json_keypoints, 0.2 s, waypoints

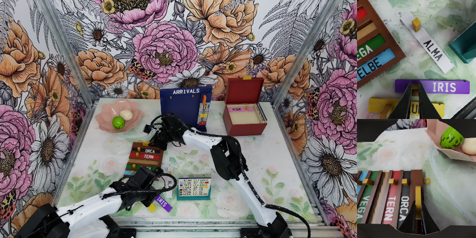R 420 179 33, 8 77 -63, 99 -10 0, 10. L 177 154 23, 35 -31 -88, -66 -75 0, 11. Camera -140 58 887, 65 -2 -76, -1 -100 2
{"right": {"points": [410.7, 86.5, 109.1, 405.1, 180.7, 33.5, 434.8, 177.7, 33.5]}, "left": {"points": [134.6, 191.5, 129.0, 166.6, 142.6, 23.0, 187.1, 166.2, 22.9]}}

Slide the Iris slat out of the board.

{"right": {"points": [410.2, 87.3, 108.0, 411.4, 180.5, 31.8, 431.3, 178.0, 31.7]}, "left": {"points": [134.0, 192.3, 128.5, 160.3, 137.2, 22.5, 191.8, 173.1, 22.4]}}
